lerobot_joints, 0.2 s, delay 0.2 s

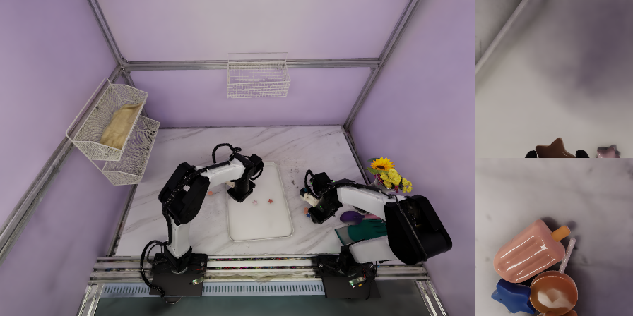R joints 17 81 36 -45 0 -16, 181 -242 13, -2 -1 -100, 56 -83 0, 31. L joints -41 108 75 -58 0 -89, 252 77 53, -1 0 -100, 73 -68 -1, 20. Camera -154 78 861, 61 2 -79, 2 -100 -1
{"right_j1.pos": 17.0, "right_j2.pos": 81.0, "right_j3.pos": 35.8, "right_j4.pos": -45.4, "right_j5.pos": 0.3, "right_j6.pos": -15.9, "right_grip.pos": 34, "left_j1.pos": -41.3, "left_j2.pos": 108.1, "left_j3.pos": 75.2, "left_j4.pos": -57.6, "left_j5.pos": 0.3, "left_j6.pos": -89.1, "left_grip.pos": 22}

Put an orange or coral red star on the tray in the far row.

{"right_j1.pos": 17.4, "right_j2.pos": 83.6, "right_j3.pos": 38.2, "right_j4.pos": -44.8, "right_j5.pos": 0.0, "right_j6.pos": -14.4, "right_grip.pos": 32, "left_j1.pos": -41.1, "left_j2.pos": 109.5, "left_j3.pos": 72.6, "left_j4.pos": -53.9, "left_j5.pos": 0.3, "left_j6.pos": -88.7, "left_grip.pos": 19}
